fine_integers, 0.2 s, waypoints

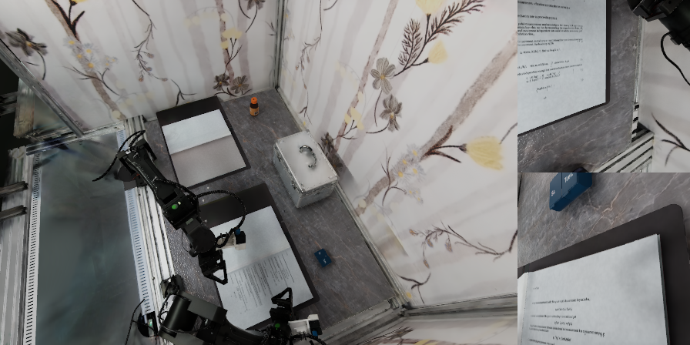R 355 -452 50, 68 51 -53, -4 -70 -71, 95. L 183 -295 173, 14 -68 -72, -2 -73 69, 73. Camera 229 -466 1012, 20 46 -86, 92 -40 0
35493,-45207,4977,-22292,4026,-8505,9499,18301,-29516,17318,23763,448,1741,7296

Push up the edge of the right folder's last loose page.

35777,-44556,5072,-22158,4277,-8192,9540,18301,-29516,17318,23763,448,1741,7388
